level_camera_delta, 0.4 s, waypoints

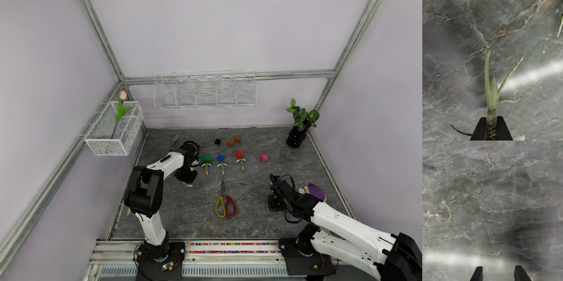R 264 823 324, -10 88 46, 99 8 7, 30. L -152 837 442, 1 100 3, 91 0 -40, 10. Camera 880, -3 75 66, 100 4 0

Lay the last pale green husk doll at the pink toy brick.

R500501500500501500501 L620460490505602502495
